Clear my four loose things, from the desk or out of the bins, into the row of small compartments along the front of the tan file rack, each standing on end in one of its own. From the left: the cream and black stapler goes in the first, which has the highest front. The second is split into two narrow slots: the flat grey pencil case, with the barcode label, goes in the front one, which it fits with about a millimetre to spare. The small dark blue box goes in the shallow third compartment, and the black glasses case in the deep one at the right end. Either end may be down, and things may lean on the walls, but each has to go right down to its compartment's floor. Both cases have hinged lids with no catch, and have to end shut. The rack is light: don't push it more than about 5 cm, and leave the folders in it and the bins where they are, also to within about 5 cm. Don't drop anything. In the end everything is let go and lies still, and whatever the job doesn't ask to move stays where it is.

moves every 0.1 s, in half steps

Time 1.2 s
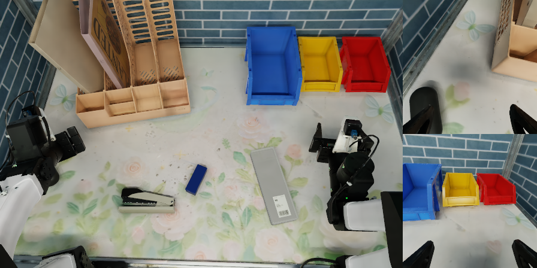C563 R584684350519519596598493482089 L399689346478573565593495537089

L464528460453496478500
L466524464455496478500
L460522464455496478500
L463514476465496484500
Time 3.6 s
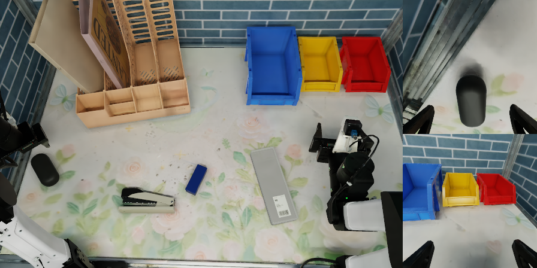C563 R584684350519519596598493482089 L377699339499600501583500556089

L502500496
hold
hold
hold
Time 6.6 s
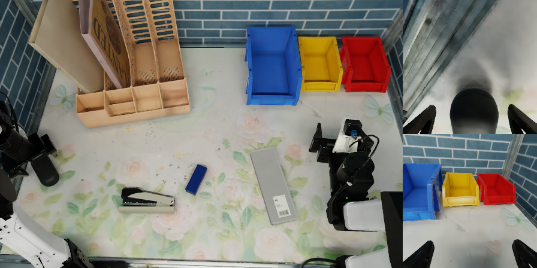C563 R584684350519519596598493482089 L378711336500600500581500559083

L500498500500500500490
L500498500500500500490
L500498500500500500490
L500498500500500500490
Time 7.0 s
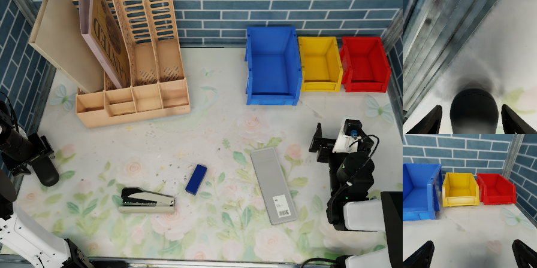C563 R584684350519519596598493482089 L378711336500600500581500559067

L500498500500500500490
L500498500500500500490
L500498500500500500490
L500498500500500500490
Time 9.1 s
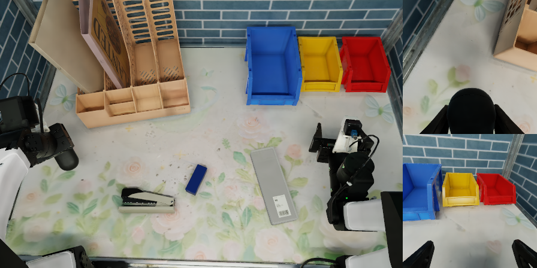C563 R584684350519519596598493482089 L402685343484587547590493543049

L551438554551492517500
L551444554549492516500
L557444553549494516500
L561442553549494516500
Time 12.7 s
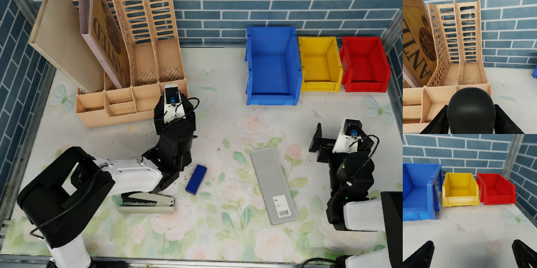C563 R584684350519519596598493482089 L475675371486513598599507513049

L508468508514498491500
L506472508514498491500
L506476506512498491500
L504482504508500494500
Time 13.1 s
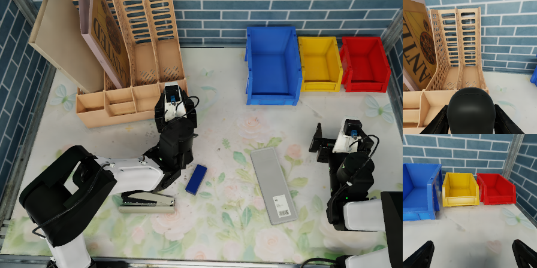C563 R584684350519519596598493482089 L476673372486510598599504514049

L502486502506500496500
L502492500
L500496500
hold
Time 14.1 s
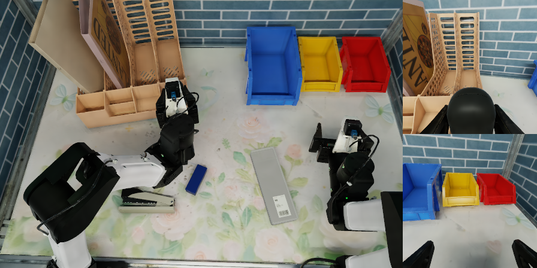C563 R584684350519519596598493482089 L477672376486508599599502514049

L487542559488504501500
L487542561490502501500
L489550563488502497500
L487558553486500497500
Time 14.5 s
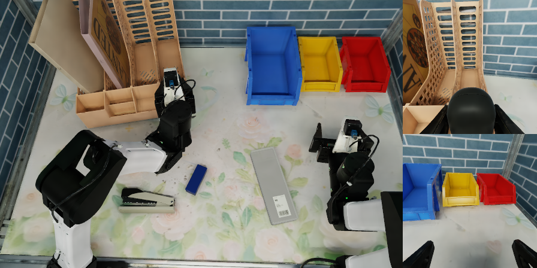C563 R584684350519519596598493482089 L474677386485512598599503515049

L490550531488502497500
L495550516488502497500
L498546508488502497500
L496546508488500495500
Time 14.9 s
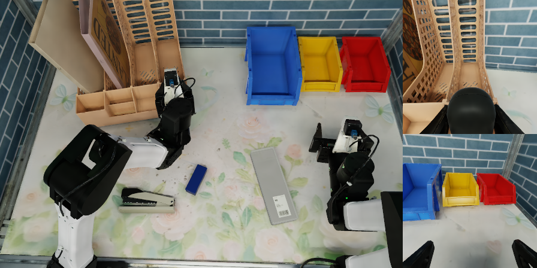C563 R584684350519519596598493482089 L474684388486517598599503514049

L494538506490500497500
L492534504490500497500
L492530504492500496500
L492530504492498496500
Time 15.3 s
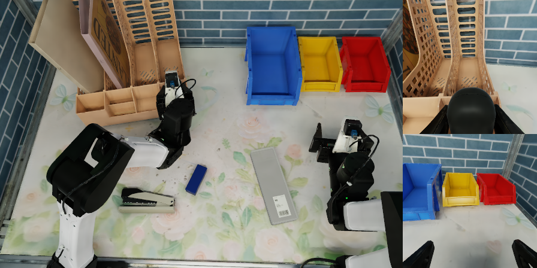C563 R584684350519519596598493482089 L474688388486520597599503513049

L492534506490498497500
L492530504492498496500
L494528504492498498500
L494526504492498498500
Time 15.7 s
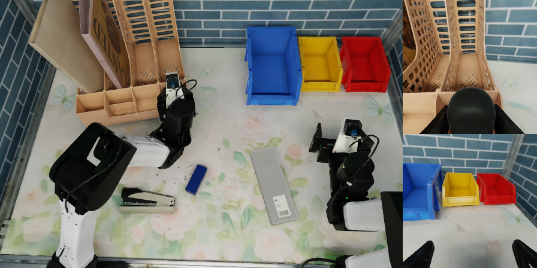C563 R584684350519519596598493482089 L475690388486523596599503513049

L494522504494498498500
L494520502494498498500
L492516502
L494514502
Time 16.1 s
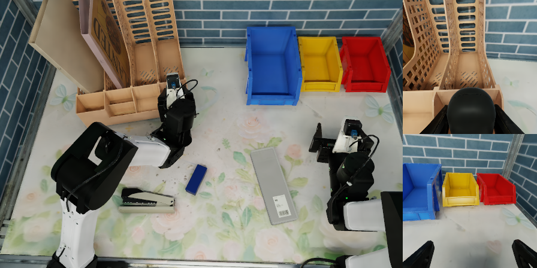C563 R584684350519519596598493482089 L475691389486524596599504513049

L494512502
L494512502
L494512500
L494508500
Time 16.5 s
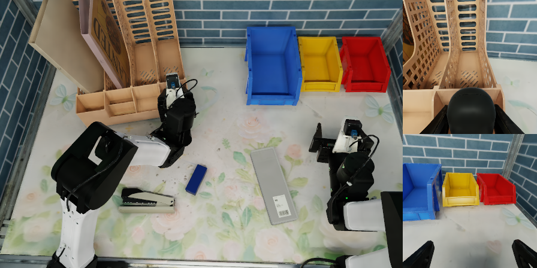C563 R584684350519519596598493482089 L474692389486525596599503514049

L496508500
L496508500
L498506500
L498506498
L498508498
L498506498
L498506498
L498506498
L498506498
L498506498
L498506498
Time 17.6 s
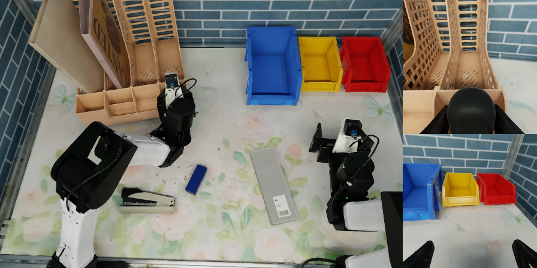C563 R584684350519519596598493482089 L474692389486525596599502514049

L498506498498500502514
L498506498498500502512
L500504498498500502507
hold
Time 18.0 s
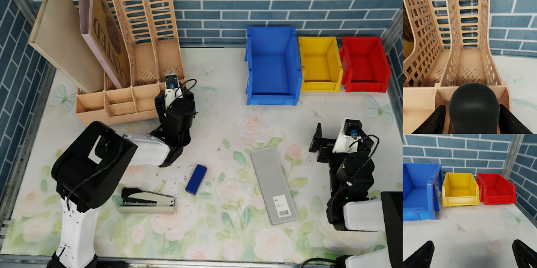C563 R584684350519519596598493482089 L473694389485527595599504515061

L504492500
L504492500
L503488488
L503484476504498498500
L502488462500498500500
L498484452498496500500
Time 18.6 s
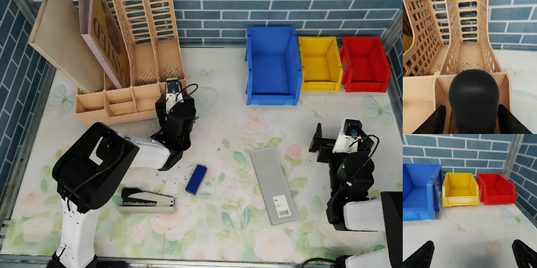C563 R584684350519519596598493482089 L473697385485529595599507513060

L499478438486494499500
L498474426476494497500
L502466414464496494500
L501466406454496494500
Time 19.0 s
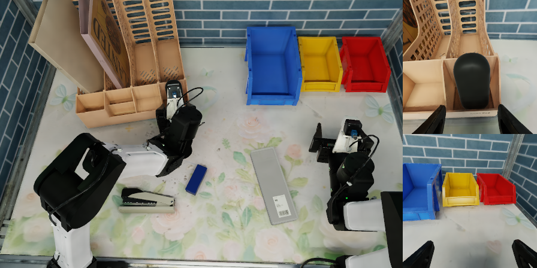C563 R584684350519519596598493482089 L475694375486541590599507512060

L496482428462496498500
L501486444460504500500
L506488456458512504500
L513480449454518504500
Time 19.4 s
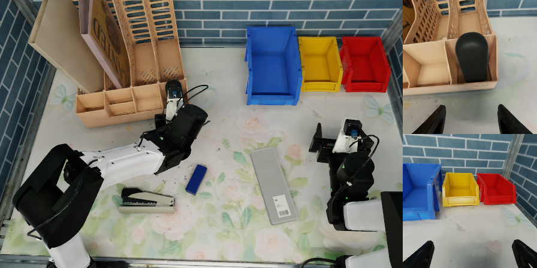C563 R584684350519519596598493482089 L476694367487558580599511508060

L519468445456518500500
L521472435454518500500
L520484425452518502500
L524494417450518505505
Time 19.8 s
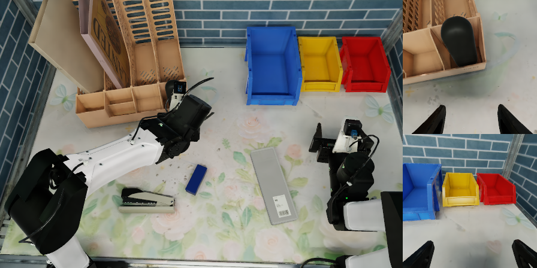C563 R584684350519519596598493482089 L479692360493575566599513496061

L524498411448518507505
L526496411450518505508
L526500411450518507506
L526510411450520509500
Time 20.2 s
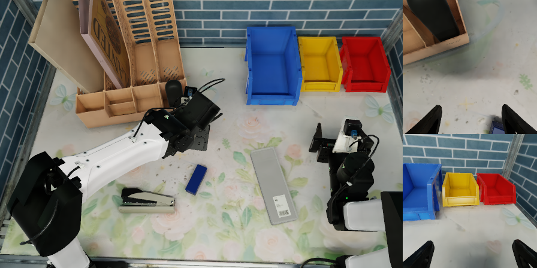C563 R584684350519519596598493482089 L485690349498587549598511483070

L526518413448520509500
L524524415448520511500
L522522419450520511500
L513512437464516508500
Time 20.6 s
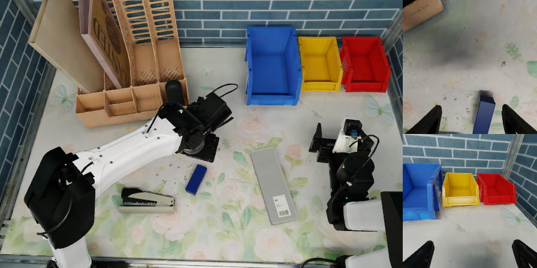C563 R584684350519519596598493482089 L490694339499596528596509473070

L509510443464516508500
L507508450464516508500
L510506457468516508500
L504510458466516508500
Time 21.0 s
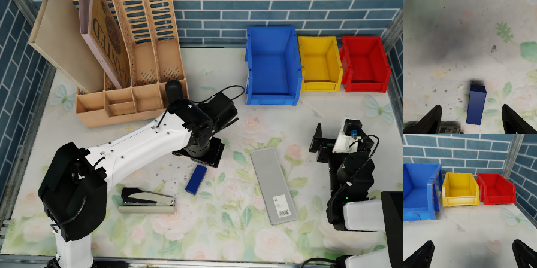C563 R584684350519519596598493482089 L492696334499599514594506466070

L498508458466516508500
L500506460468514508500
L498504464472512507500
L497506472474512507500
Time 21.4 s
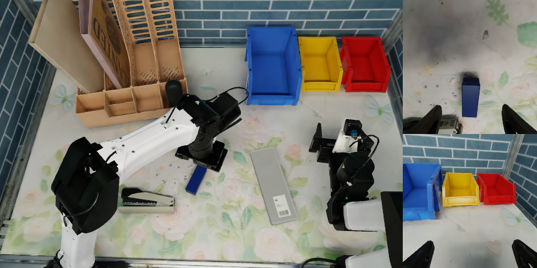C563 R584684350519519596598493482089 L494698330498600501591503460070

L497506480472510507500
L497508486472510507500
L491504488478506507500
L485498485484504507500
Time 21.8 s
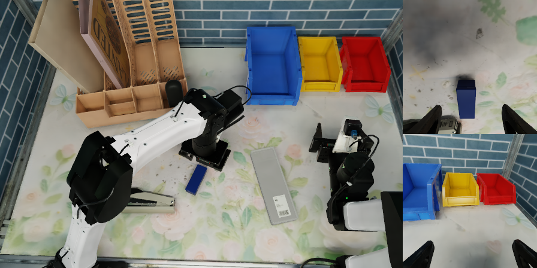C563 R584684350519519596598493482089 L496701330496600493590500456070

L485492483488504507500
L489490485492502504500
L491490488494502504500
L492494490494502504500
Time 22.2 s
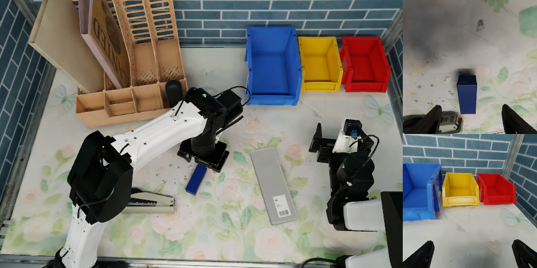C563 R584684350519519596598493482089 L494700328495599490590500455070

L494496494
L496498496
L498502498
hold
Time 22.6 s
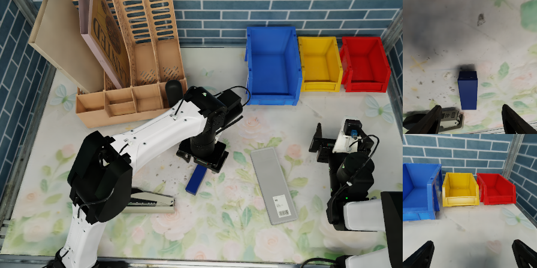C563 R584684350519519596598493482089 L494699327494599488589500455070

hold
hold
hold
hold
L498508504504500496500
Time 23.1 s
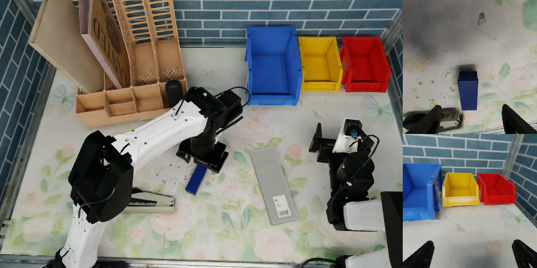C563 R584684350519519596598493482089 L494700327493599488589501455070

L496514506506502494500
L494530502504502496500
L494532498
L500528500504500496500
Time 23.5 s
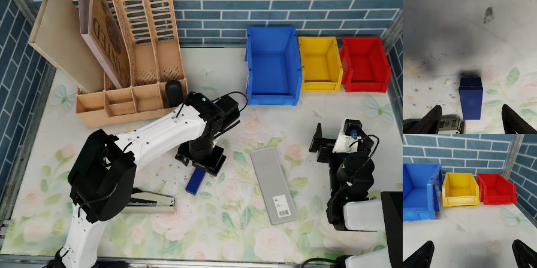C563 R584684350519519596598493482089 L492705327492599487589501454070

L502524500504500496500
L502518502504500496500
L500520500
L498520498
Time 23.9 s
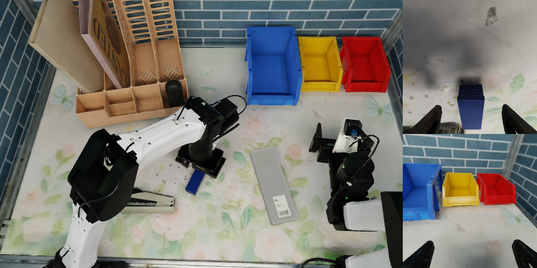C563 R584684350519519596598493482089 L492708327493599488589500454070

L498520496
L498520496
L498518496
L500512498
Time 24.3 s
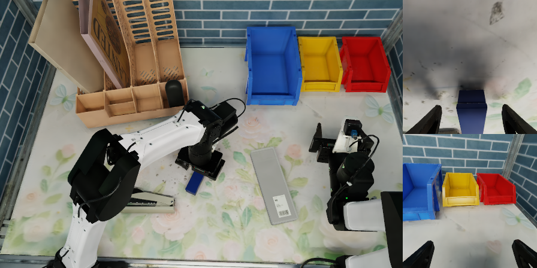C563 R584684350519519596598493482089 L492710326494599488589500454070

L500508498
L500506498
L498506496
L498506496
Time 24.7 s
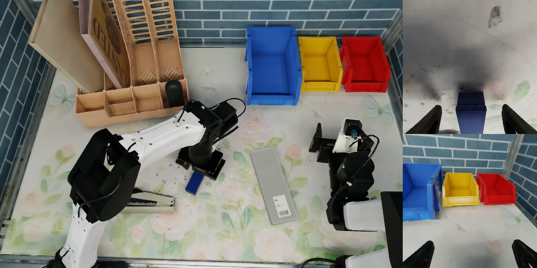C563 R584684350519519596598493482089 L492711327494599489589500454070

L498506496
L498502496
hold
hold
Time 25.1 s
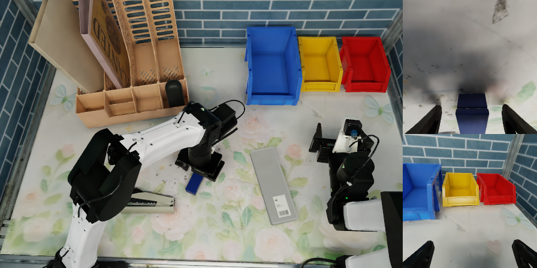C563 R584684350519519596598493482089 L491712326494599488589500454070

L502496500
L502494500
L502494500
L500494500
L500494500500500500495
L500494500500500500495
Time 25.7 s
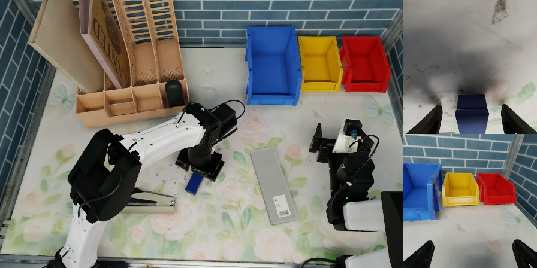C563 R584684350519519596598493482089 L492712326494599488589500454067

L500494500500500500492
L500494500500500500492
L500496500500500500492
L500496500500500500492
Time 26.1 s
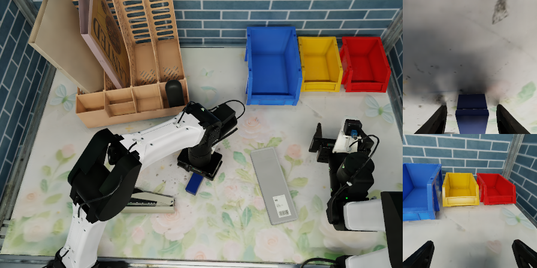C563 R584684350519519596598493482089 L492712326494599488589500454057

L500496500500500500492
L500496500500500500492
L502496500500500500492
L502496502500500500492
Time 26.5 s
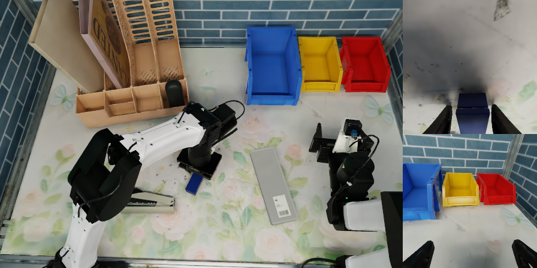C563 R584684350519519596598493482089 L491712326493599488589500454044

L504496502502500500492
L504496504502500500492
L504498504502500500492
L502498504502500500492
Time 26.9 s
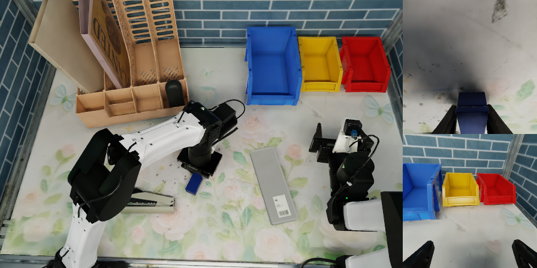C563 R584684350519519596598493482089 L491711326493599488589500454033

L500500502500500500492
L498502500500500500492
L498502500500500500495
L500502500500500500495
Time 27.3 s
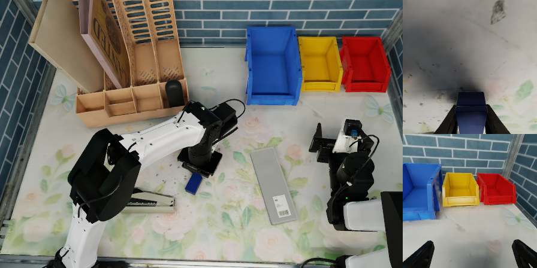C563 R584684350519519596598493482089 L492711326494599488589500454030

L500502500500500500506
hold
L501486510516494497500
L501468522532488496500
L496450530546484494500
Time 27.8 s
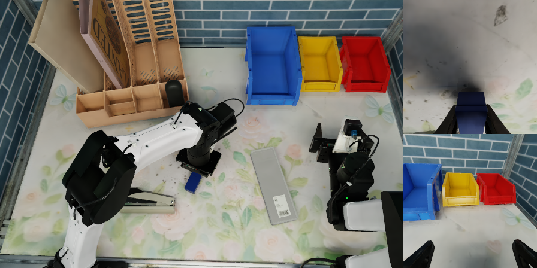C563 R584684350519519596598493482089 L491709327495600495590502456030

L492438538556482491500
L484438545558480491500
L475442551560478493500
L467446562560478493500
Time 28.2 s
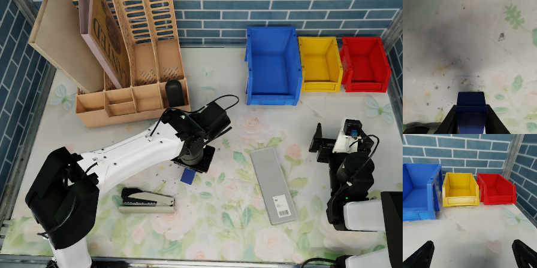C563 R584684350519519596598493482089 L488698332499598520593508465030

L461446566562480493500
L460444574564482493500
L458440578564482491500
L454438584566480491500
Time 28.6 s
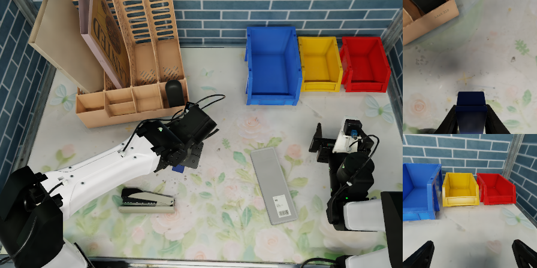C563 R584684350519519596598493482089 L481690338501589545596512474030

L450438589566480491500
L448438589566480491500
L448438589568480489500
L448438587568480489500
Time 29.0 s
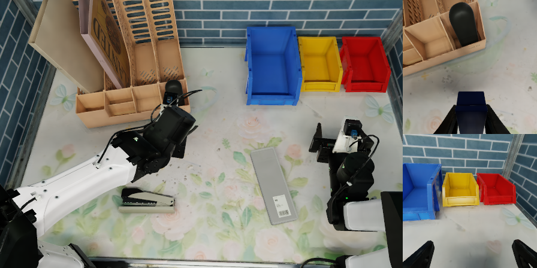C563 R584684350519519596598493482089 L472683348499574567598514486030

L450438585568480489500
L454442582566482489500
L454444578566482489500
L457448570564482489500
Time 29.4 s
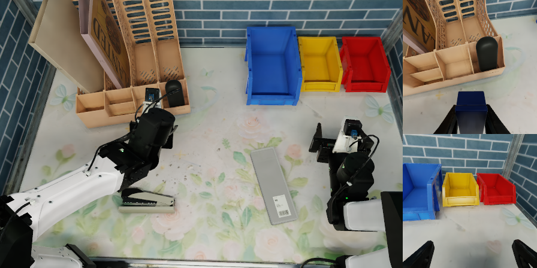C563 R584684350519519596598493482089 L464680357495556583599513497030

L461446564564482489500
L477448551554484489500
L478452547552484489500
L480462541550484489500
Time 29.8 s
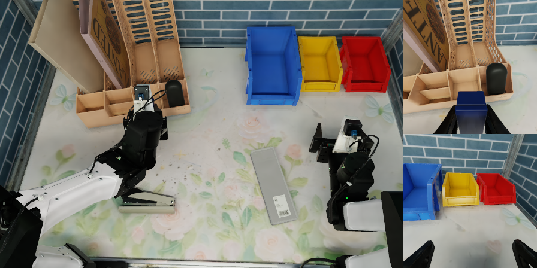C563 R584684350519519596598493482089 L460675363493538592600509504030

L476474535544484492500
L479482527538486494500
L487484521532490494500
L489490515528492495500
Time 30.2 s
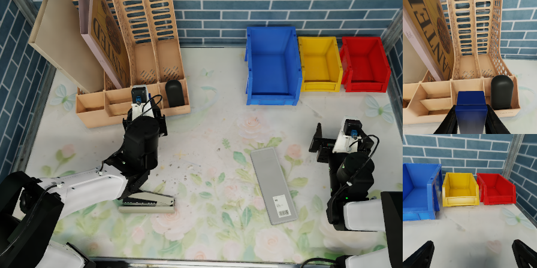C563 R584684350519519596598493482089 L458674367489524597599506510030

L489500513522492495500
L489506511520492497500
L489504511518492497500
L488502507514494497500
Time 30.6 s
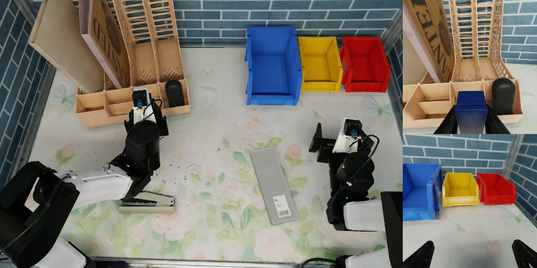C563 R584684350519519596598493482089 L458676368488519597599505512030

L488496505512494497500
L490494503510496497500
L490498503508496500500
L490502501506496500500
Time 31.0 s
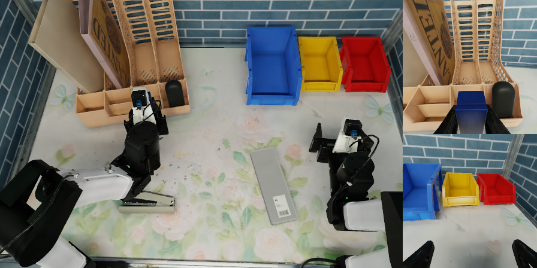C563 R584684350519519596598493482089 L458675369487515598599504513030

L490504501504496500500
L494500500
L498496502
L500496502
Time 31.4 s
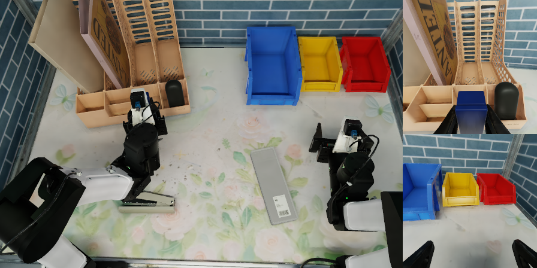C563 R584684350519519596598493482089 L457675369486514598599503514030

hold
hold
hold
L504504530502504498500
L505506558504508498500
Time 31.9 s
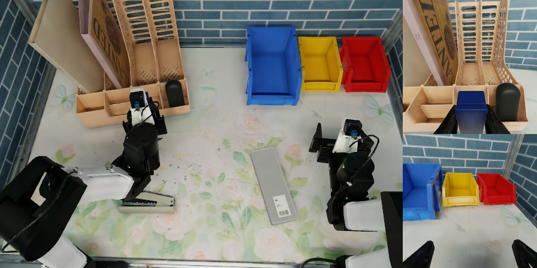C563 R584684350519519596598493482089 L456676370484514598599503515030

L502510580504508498500
L504502584506508496500
L509500568510508494500
L511504552510508494500
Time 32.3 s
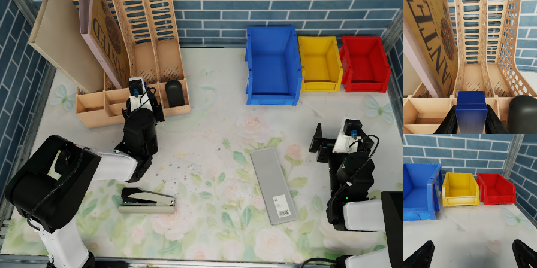C563 R584684350519519596598493482089 L453681382484514598599503516030

L514512531508506496500
L513514519506506496500
L513510513506506496500
L512506509506506496500
